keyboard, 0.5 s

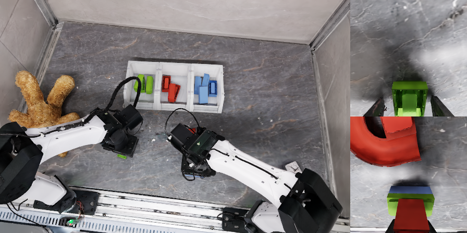R 82 811 162, 0 100 0, 99 0 -12, 31. L -168 861 241, 0 100 0, 95 0 -30, 56. Camera 878, 1 92 39, 100 -2 0

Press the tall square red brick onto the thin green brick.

R> a2 r2 w2 j1 x3 L> x37
